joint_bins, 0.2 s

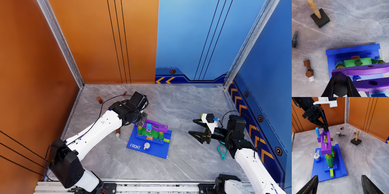R joints -6 54 30 -10 -65 -30, 248 -181 204, 46 85 -24, 88 -47 -1, 68. L joints -37 87 78 -52 -7 -13, 307 91 195, 47 -19 -86, -39 -92 -1, 22. Camera -135 49 872, 66 1 -75, 1 -100 -1

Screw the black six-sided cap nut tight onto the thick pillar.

128 128 128 128 128 128 189 138 127 127 127 151 167 0
